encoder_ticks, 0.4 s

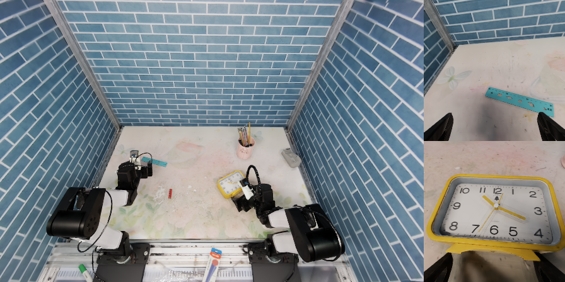R joints 10 77 5 32 -20 -15, 258 -201 26, 64 47 -61, 58 -82 -2, 91. L joints -2 88 22 45 -9 4, 389 315 112, 92 12 -36, 7 -99 -12, 92. Camera -135 -42 899, 65 -1 -76, -1 -100 1
2164,2925,2108,2409,1818,1877,91,2028,3045,2300,2557,1944,2092,92

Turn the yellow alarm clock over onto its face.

2165,2949,2119,2445,1837,1889,91,2028,3045,2300,2557,1944,2092,92
